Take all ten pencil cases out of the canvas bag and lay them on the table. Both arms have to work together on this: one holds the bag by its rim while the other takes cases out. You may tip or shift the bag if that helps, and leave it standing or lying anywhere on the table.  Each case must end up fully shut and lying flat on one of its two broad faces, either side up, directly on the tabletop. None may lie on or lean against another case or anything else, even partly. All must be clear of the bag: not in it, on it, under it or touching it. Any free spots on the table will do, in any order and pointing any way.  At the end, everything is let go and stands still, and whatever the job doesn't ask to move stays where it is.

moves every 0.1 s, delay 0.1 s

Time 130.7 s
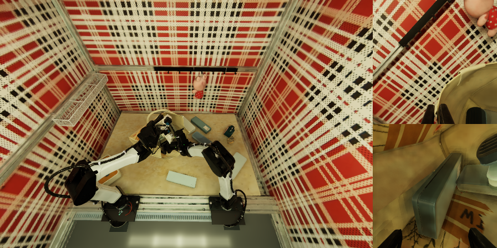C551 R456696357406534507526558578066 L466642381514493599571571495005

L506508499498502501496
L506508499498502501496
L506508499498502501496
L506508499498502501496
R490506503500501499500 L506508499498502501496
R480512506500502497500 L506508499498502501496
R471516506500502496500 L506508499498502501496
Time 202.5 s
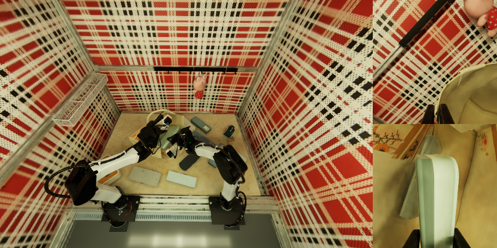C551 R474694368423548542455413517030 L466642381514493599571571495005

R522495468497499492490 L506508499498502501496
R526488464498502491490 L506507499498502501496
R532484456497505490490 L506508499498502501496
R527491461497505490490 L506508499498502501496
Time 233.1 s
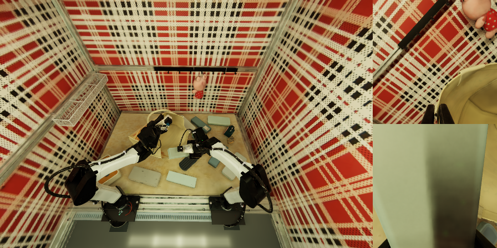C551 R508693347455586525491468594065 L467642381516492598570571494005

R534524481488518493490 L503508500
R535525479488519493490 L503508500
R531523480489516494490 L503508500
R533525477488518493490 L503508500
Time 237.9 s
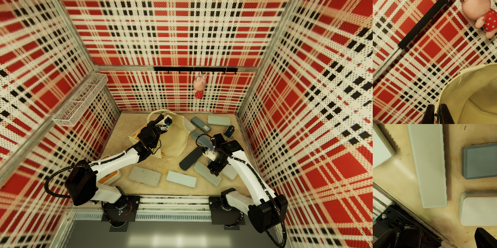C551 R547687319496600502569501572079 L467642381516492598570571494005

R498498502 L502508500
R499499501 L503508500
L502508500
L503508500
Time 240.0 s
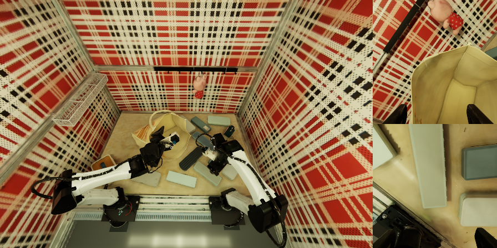C551 R547686319496600503569501573079 L477646355524507597560578480060

L481450501510494486500
L483448501511495485500
L485451500510496486500
L489461499509497488500
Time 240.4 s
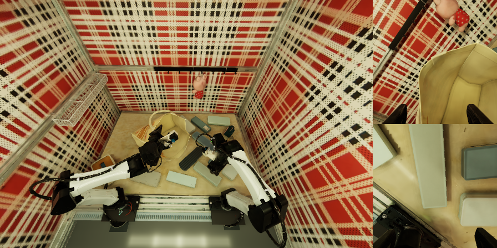C551 R547686319496600503569501573079 L474642356520504598562577484060

L495476500506499491500
L499490500504500495500
L501497501502500497500
L502500500
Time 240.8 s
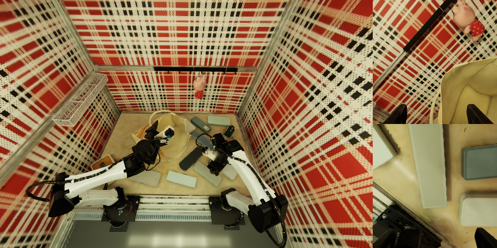C551 R547686319496600503569501573079 L472633356517496598569572491060

L502503500
L503505500
L503506501
L503507501
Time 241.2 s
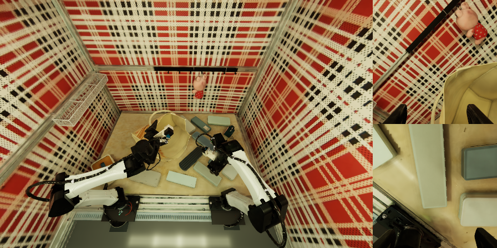C551 R547686319496600503569501573079 L472632356517494598570571492060

L503507500
L502506500
L501505500
L501504500
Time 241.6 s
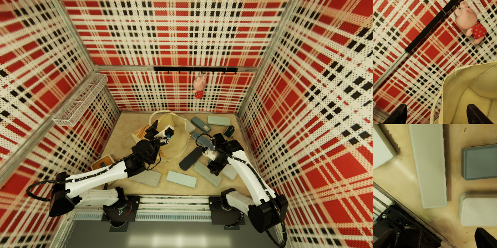C551 R547686319496600503569501573079 L472633356517495598570571492060

L501503500
L501502500
hold
hold
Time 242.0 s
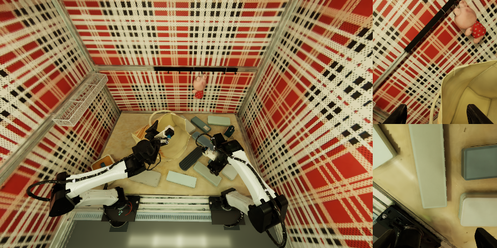C551 R547686319496600503569501573079 L472633356517495598570571491060

hold
hold
hold
hold
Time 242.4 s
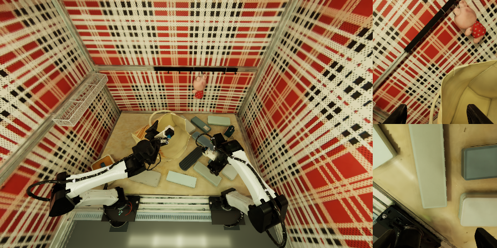C551 R547686319496600503569501573079 L472633356517495598569571491060

hold
hold
hold
hold
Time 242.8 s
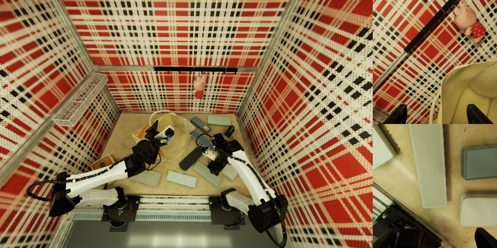C551 R547686319496600503569501573079 L472633356517495598569571491060

hold
hold
hold
hold
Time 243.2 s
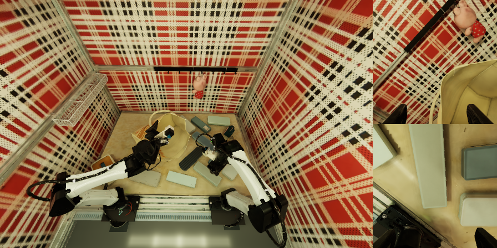C551 R547686319496600503569501573079 L472633356517495598569572491060

done
